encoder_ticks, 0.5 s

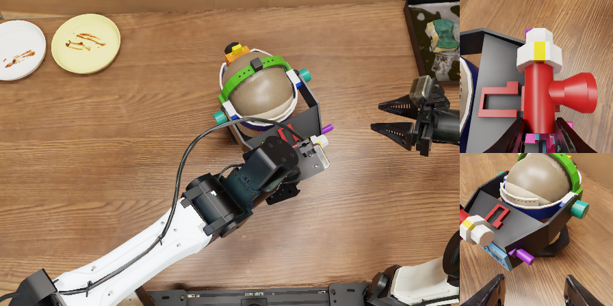R joints -27 97 78 -81 -67 -97, 323 -237 229, 36 84 -39, 91 -41 -5, 41. L joints -53 81 60 -21 -6 20, 259 -67 198, 52 -53 -67, -84 -43 -32, 22. Camera 36 34 888, 33 1 -94, -3 -100 -3
1744,3150,2932,1131,1281,948,41,1450,2970,2728,1809,1976,2275,22

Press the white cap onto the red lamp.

1732,3133,2907,1134,1267,911,42,1445,2972,2709,1815,1972,2267,0
